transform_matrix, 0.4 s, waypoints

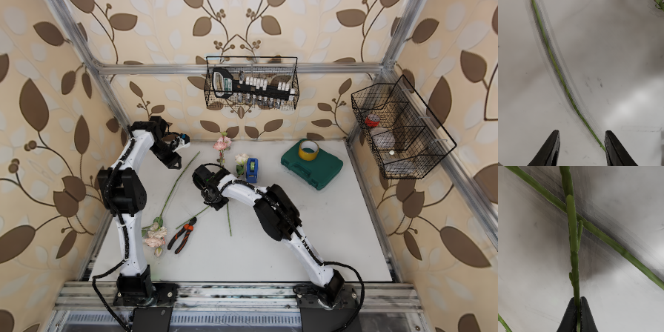R 350 110 36, 23 23 -95, -67 -67 -32, 2. L 483 274 130, 17 -17 -97, -69 -72 1, 40. Camera -139 -61 899, 62 2 -78, 1 -100 -2
right matrix: 0.707 -0.669 0.228 0.350 -0.707 -0.670 0.227 0.110 0.001 -0.321 -0.947 0.036; gripper: 0.002
left matrix: 0.702 -0.691 0.169 0.483 -0.669 -0.722 -0.173 0.274 0.242 0.008 -0.970 0.130; gripper: 0.040

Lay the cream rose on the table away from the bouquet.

right matrix: 0.708 -0.668 0.229 0.351 -0.706 -0.669 0.230 0.129 0.000 -0.325 -0.946 0.110; gripper: 0.000
